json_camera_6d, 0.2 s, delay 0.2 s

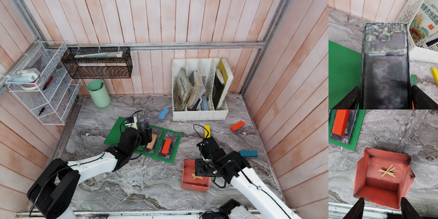R 164 252 746, -12 36 93, 99 6 11, 51. L -107 112 898, 29 -36 89, 90 -21 -38, 75. Camera 889, -2 -63 -78
{"right": {"position": [0.164, 0.252, 0.746], "rotation": [0.016, -0.933, 0.360, 0.993, 0.058, 0.106], "gripper": 0.051}, "left": {"position": [-0.107, 0.112, 0.898], "rotation": [-0.318, -0.909, -0.268, 0.903, -0.205, -0.377], "gripper": 0.075}}

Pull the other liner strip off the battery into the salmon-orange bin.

{"right": {"position": [0.157, 0.262, 0.776], "rotation": [0.097, -0.934, 0.343, 0.980, 0.149, 0.129], "gripper": 0.066}, "left": {"position": [-0.156, 0.126, 0.934], "rotation": [0.173, -0.985, -0.004, 0.959, 0.169, -0.226], "gripper": 0.058}}
